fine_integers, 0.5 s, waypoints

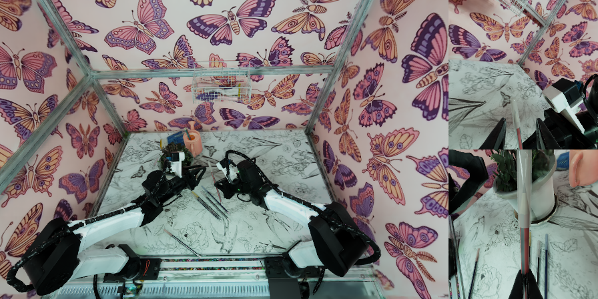R 280 -23 160, 36 79 -49, 73 -57 -38, 6. L 305 36 243, 67 -74 -7, -60 -59 54, 32. Camera -119 -64 864, 64 1 -77, -1 -100 -2
27974,-2296,15958,-20955,-7560,-9082,618,30511,3618,24286,18005,-2422,12931,3206

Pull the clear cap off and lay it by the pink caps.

28462,-2088,18741,-20106,-7664,-9924,0,30687,3279,25613,17614,-2343,13133,3182
